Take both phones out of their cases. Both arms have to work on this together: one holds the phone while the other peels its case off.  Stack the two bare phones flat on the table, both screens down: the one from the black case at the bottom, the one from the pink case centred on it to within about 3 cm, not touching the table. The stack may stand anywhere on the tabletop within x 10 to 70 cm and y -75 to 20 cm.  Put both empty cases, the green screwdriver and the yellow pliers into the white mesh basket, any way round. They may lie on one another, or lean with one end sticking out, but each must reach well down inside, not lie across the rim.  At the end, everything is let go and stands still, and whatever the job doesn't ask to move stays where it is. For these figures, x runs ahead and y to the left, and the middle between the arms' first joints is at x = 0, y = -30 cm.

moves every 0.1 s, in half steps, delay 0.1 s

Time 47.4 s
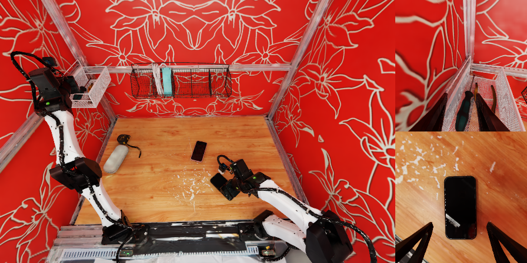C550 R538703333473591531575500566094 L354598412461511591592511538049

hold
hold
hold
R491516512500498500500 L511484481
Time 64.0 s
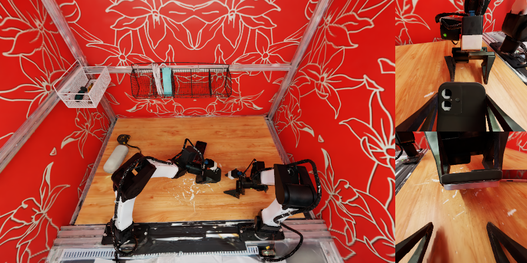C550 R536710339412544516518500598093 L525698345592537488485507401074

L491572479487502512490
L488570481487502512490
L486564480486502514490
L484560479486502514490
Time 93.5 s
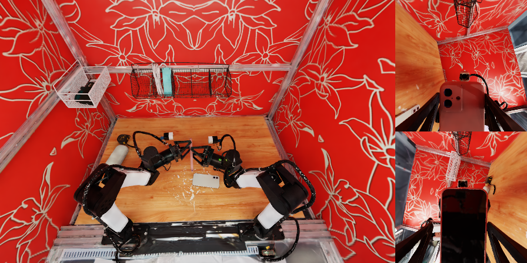C550 R493660358406490533499597526093 L492661366587489548502403474074

R555516478 L501492498
R558516477499500497500 L500492500
R560518475507498494500 L490496492504502500490
R557522472514494490500 L482498485508504501490
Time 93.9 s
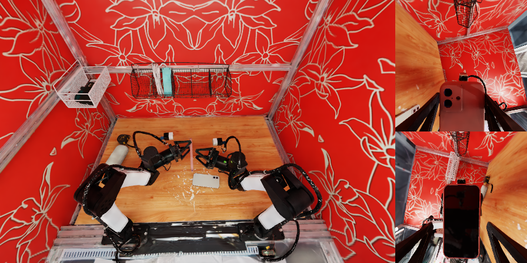C550 R499662355406491533500597525093 L492661366587489548502403474074

R560538469525490479500 L492506476519510507490
R559546468535486475500 L504510472532516512490
R549550467541484470500 L518508468541522515490
R545558465542482468500 L526518469542524518490
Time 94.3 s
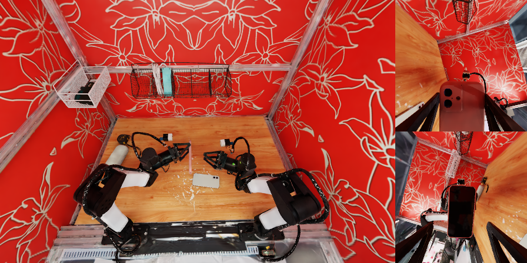C550 R509664353405494530505593536093 L491662363589489544505406467074

R541560464542482467500 L531530473541524522490
R542560467542482467500 L532530476541524522490
R542562467540482466500 L534524478543526522490
R543568465538482467500 L536520477546526521490
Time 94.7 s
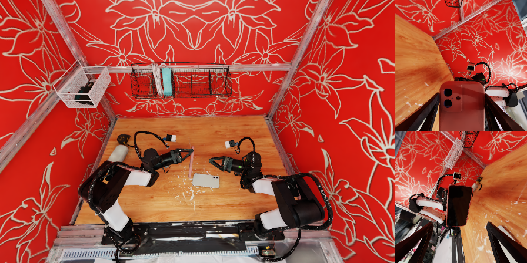C550 R516669350403502524515581557093 L494666360594491533509414450074

R543570465536480466500 L539526476543526522490
R543568465536480466500 L539536476540526525490
R544564467535480468500 L538542478535526526490
R544562463535480470500 L535544479535526526490
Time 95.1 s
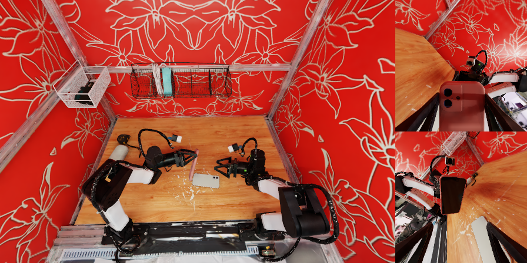C550 R523676348403513520524563574093 L499667356598494520510429430074

R544564457532480471500 L535548479535526526490
R543564452532478471500 L534550476535526528490
R542564449529478472500 L535552475533526527490
R543562448531478473500 L533552474533526527490
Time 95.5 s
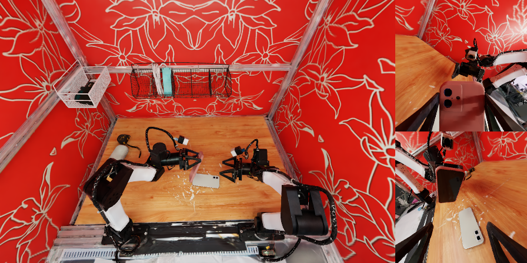C550 R530682347405524518527541587093 L503670354600502509508445417074

R544560446532480471500 L533550474533526527490
R543556448532480471500 L531550473533526527490
R537552452529480472500 L531550473533526527490
R532552459528480476500 L530552471533526527490
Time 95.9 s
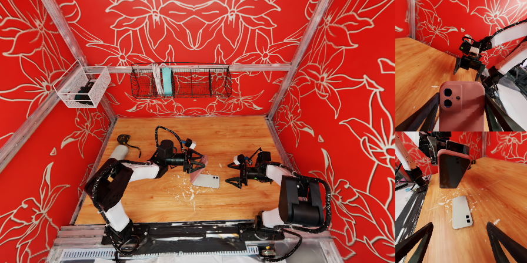C550 R537690343408535518525517595093 L508674351599513500505464407074

R520554465520484480500 L528552470533526527490
R510556467514486486500 L528556472533526527490
R492562469505490491500 L528562472534526530490
R482568474497494497500 L529566472535528532490
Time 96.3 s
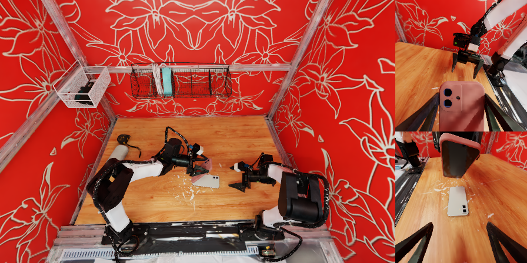C550 R541696342411543518519498598093 L513678347597524492496483401074

R473570481492498499500 L522568474530524528490
R466568488489500502500 L517568477524520526490
R476548491488502504500 L506576483512514519490
R486530491488504504500 L504578489505510515490
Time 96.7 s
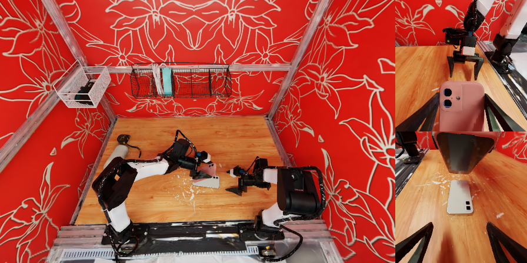C550 R537706340412544517516494599093 L517685344592536488487500401074

R495514492488504504500 L514576490499506508490
R496512482484502503500 L526570488498506506490
R496514475482502504500 L525550486
R496514471480500503500 L522550487495504502490
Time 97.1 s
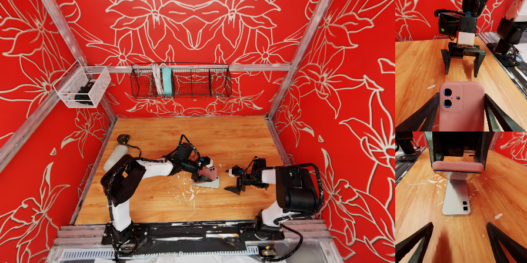C550 R537707342412544519517492598093 L520694344591540487485503401074

R497514473482500504500 L517550489495502502490
R497510480486500503500 L518554492493502502490
R497504486490500503500 L512548490492502504490
R498500493 L508544490492500504490
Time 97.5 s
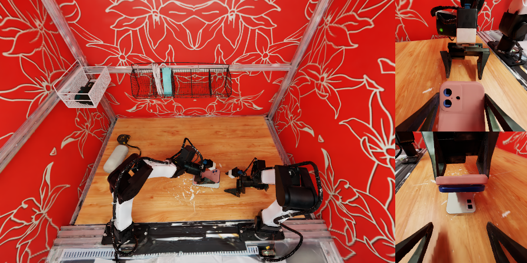C550 R536709340412544517518498598093 L523698343591539487484504401074

L503542491492500505490
L503544491492502505490
L502550488492502505490
R499496502 L502550488491502507490
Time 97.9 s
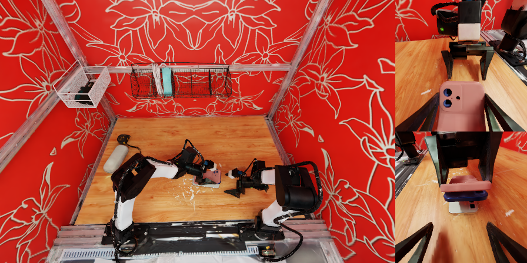C550 R536709339412545516518500598093 L524700344591539487484505401074

R499496502 L500550487491502507490
R499496502 L500546487491502507490
R499496502 L499542487491502507490
R499496502 L496538488491502507490
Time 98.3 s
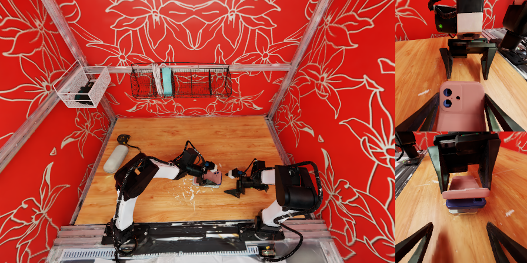C550 R536709339412544516518501598093 L525702343591539487484505401074

L496534488489502507490
L494534487489502507490
L494534487489502507490
L494532487491502507490
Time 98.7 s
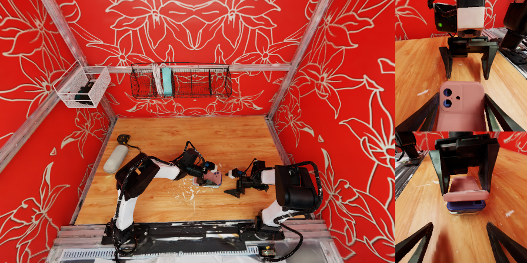C550 R536709339412544516518501598093 L525703343591539487484505401074

L494522487492502505490
L495514490492502504490
L495510490494502504490
L497508490494502504490
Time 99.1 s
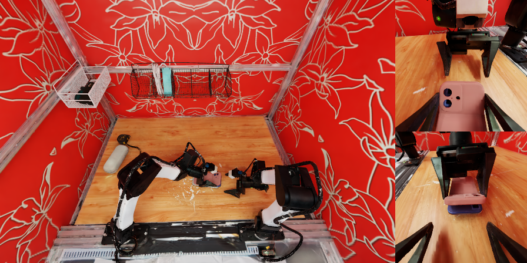C550 R536709339412544516518501598093 L525706343591540487484503401074

L497508490495502502490
L496506492
L498504495
L499502497
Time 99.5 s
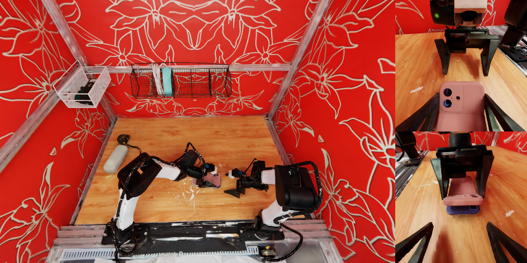C550 R536709339412544516518501598093 L525706342590541486483502401074

hold
hold
hold
hold
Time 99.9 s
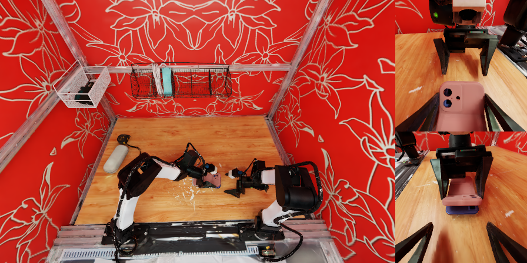C550 R536708339412544516518500598093 L525707342590541485483501401074

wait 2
R487508506
R477516511
R478518509
R479524505
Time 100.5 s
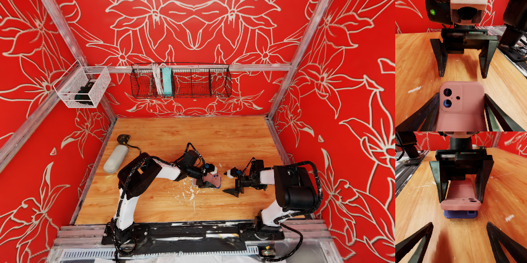C550 R534708340411543515516498599093 L525707342590541485483501401074

R482526504494506500500
R484524503494506498500
R486522503494506498500
R489518507495506496500
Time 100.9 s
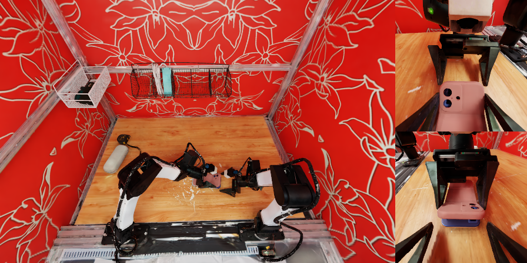C550 R530709340410542515516498599093 L525707342590541485483501401074

R488518504493506495500
R489518502493506495500
R487520500493506495500
R489520500493506495500
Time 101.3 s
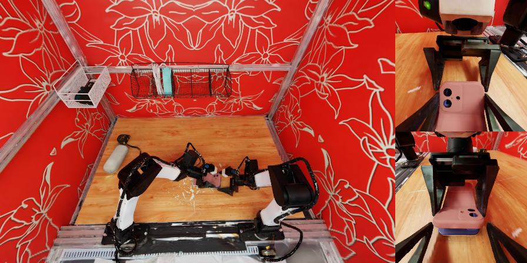C550 R528709342410541515516498599093 L525707342590541485483501401074

R496520500494506493500
R502520501494508493500
R505522498494508493500
R505520498494506493500
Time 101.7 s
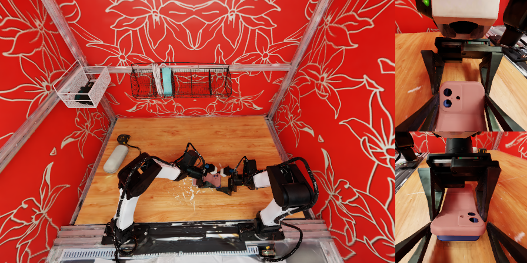C550 R526709342410542515516499599093 L525707342590541485483501401074

R505520498496504494500
R505518498496504494500
R503516497495504496500
R503512497
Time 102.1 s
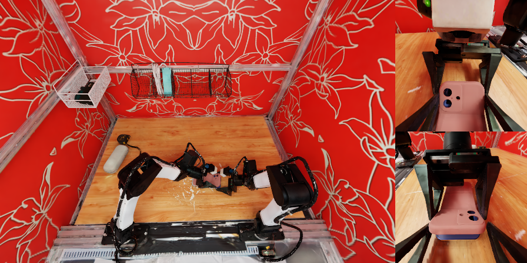C550 R526710342411543516518499598093 L525707342590541485483501401074

R501508498498502499460
R500502500500500500460
R500500500500500500460
R500500500500500500460
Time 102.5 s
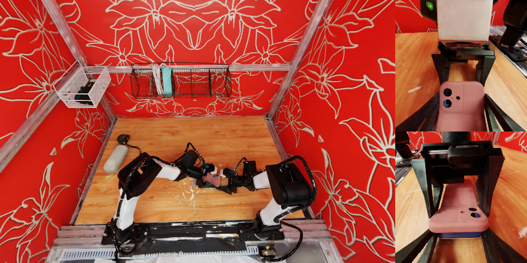C550 R527711341412544517519501598071 L525707342590541485483501401074

R500500500500500500460
R500500500500500500460
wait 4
L498492499500500494490
L496486499498500489490
L494476500497500480490
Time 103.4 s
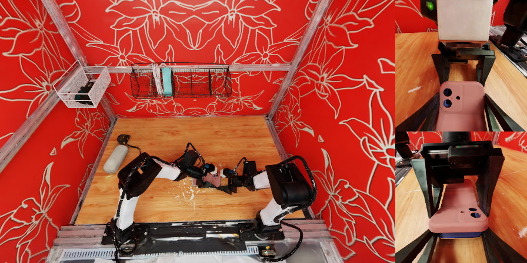C550 R527711341412544517519501598071 L525707342590540485483501401074

L492466499496500471490
L487454500495502462490
L485444501495502456490
L470424506496502464490
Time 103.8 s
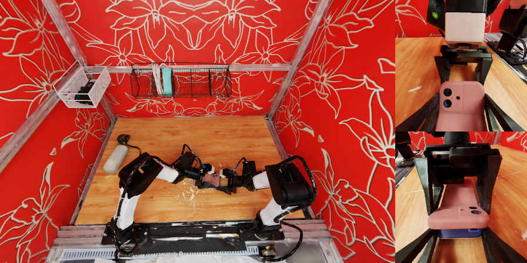C550 R526711341411544515518501598071 L523705341594530485484499401074

L456412509501502475490
L461426507503502486490
L448430508503500492490
L446444508
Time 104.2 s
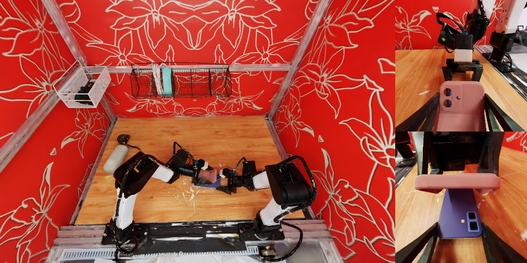C550 R526711341412544516518501598071 L519696343597518483483500401074

L445456505
L457472501
L465478498
L469480497
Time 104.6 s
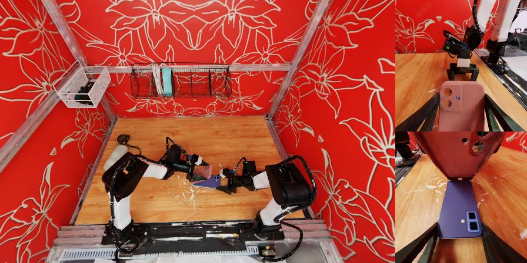C550 R526711341412544516518501598071 L512689345597516483482500402074

L469478497
L473480498
L476480495
L478476496
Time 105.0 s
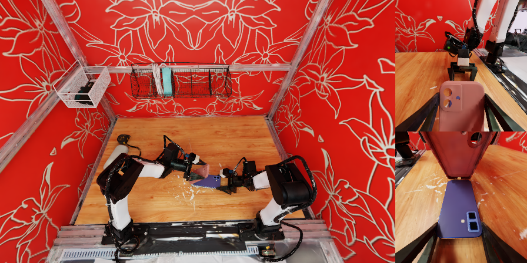C550 R526711341412544516518501598071 L509688345597518483483497401074

L479468499510500497490
L479464499510500495490
L484468498510500495490
L488472498510500495490
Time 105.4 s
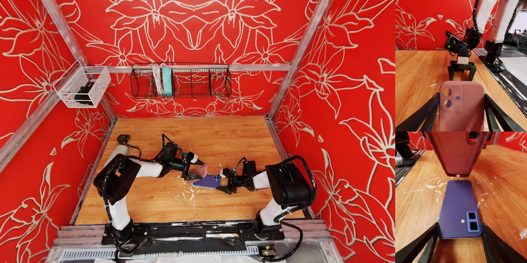C550 R526712341412544516518501598071 L507687345597518483483495402074

L492474497510500495490
L492476497510500495490
L494476498512500496490
L494478498510500497490
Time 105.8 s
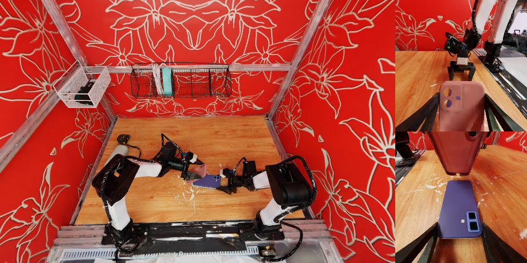C550 R526712341412544516518501598071 L506685345597518482483497402074

L496486499507500498490
L498498499
L500504500
L500506500
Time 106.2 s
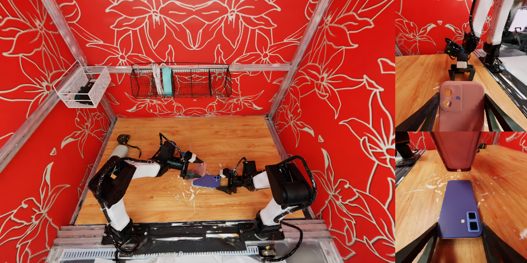C550 R526712341412544516518501598071 L505683345597517483483501402074

hold
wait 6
R500500500500500500524 L483478505
R500500500500500500524 L469452508500496500490
R500500500502500501521 L460434509
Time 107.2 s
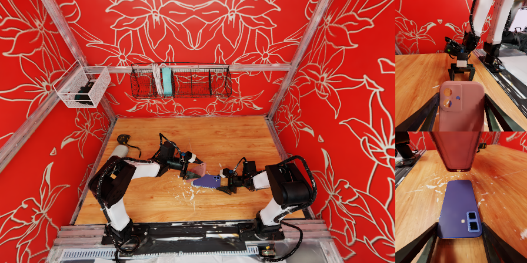C550 R526712341412544516518501598083 L504683345597518484483499401074

L455416513506492496490
L453414517507490494490
L447418523505486493490
L461438518504490495490
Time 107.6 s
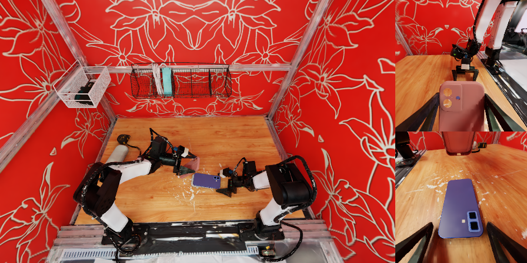C550 R526712341412544516518502598093 L496673348598518491490501400074

L461438520502486494490
L457436523502482494490
L446424531505476493490
L459438523505480493490
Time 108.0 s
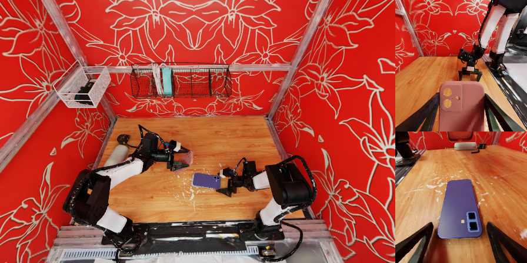C550 R526712341412544516518500598093 L489665352599515500500503400074

R514494497 L461442524502480494490
R527490495 L457444529502476494490
R539486493 L444436537504470495490
R540474491501496498500 L437426538507468494490
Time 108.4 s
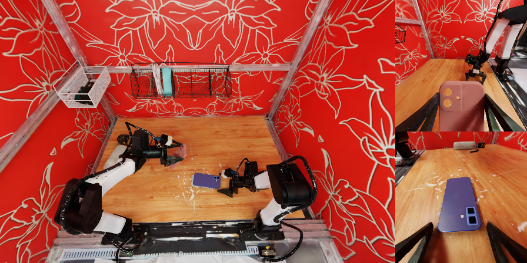C550 R529712341412544517520502598093 L481657356599513511511504401074

R537466492503494499500 L439424537507468494490
R535462487501492498500 L440424540505468493490
R528446481498494493500 L431410549505462491490
R524426477496494488500 L418396555508458490490
